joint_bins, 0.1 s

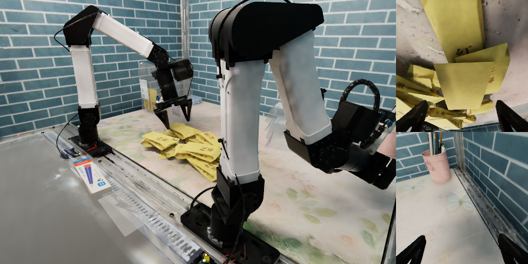R joints -32 86 22 42 -15 0, 347 -468 96, 89 -26 -37, -31 -95 -10, 92. L joints -29 92 61 -47 14 -113, 255 111 76, 6 -30 -95, 99 -13 11, 89. Camera -292 -502 377, 67 63 -39, 68 -73 0

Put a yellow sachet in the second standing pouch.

128 128 128 128 128 128 255 128 129 128 128 128 128 246
